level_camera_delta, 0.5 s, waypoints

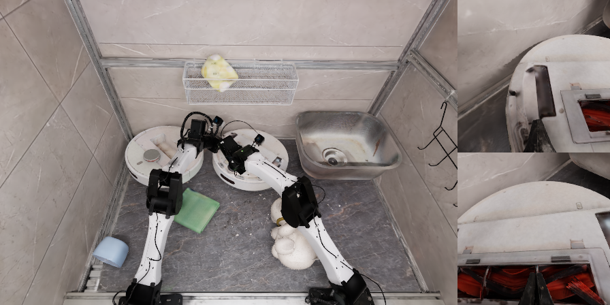R 112 822 676, 42 61 68, 76 17 -62, 3. L -26 826 771, 57 56 60, 75 -8 -65, 0. Camera 926, 1 76 65, 100 -1 0

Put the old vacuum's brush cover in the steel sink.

R497489500498499501497 L501511498497500501500
